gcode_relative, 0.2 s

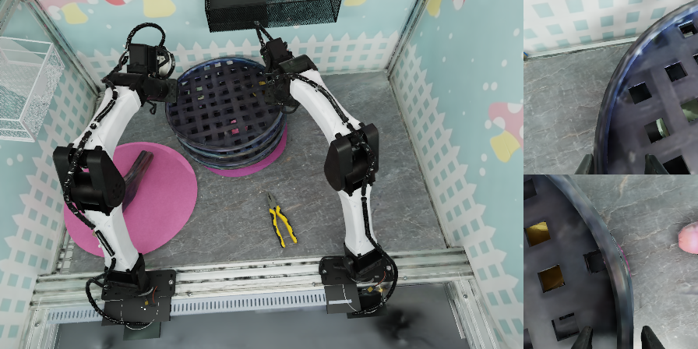R 487 -132 179, 47 -1 -88, -14 -99 -7, 37. L 535 207 191, 63 -11 -77, -18 -98 -2, 37. Camera -139 -50 899, 46 -1 -89, -6 -100 -2

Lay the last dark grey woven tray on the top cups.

T1 G91 G1 X-4.2 Y-1.8 Z5.7 A-0.6 B1.2 C0.0 S44.0
T2 G91 G1 X-4.1 Y0.5 Z5.6 A0.2 B1.1 C0.0 S43.8
